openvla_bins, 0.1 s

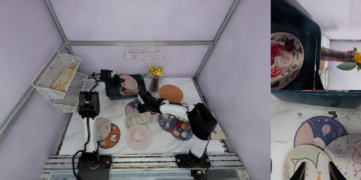R 36 138 909, -40 21 89, 88 -16 44, 39. L -104 -79 1018, 75 -11 65, 45 -63 -63, 3. Camera 877, 0 -64 -77

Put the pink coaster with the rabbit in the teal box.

128 128 128 128 128 128 106 128 133 134 129 128 128 0
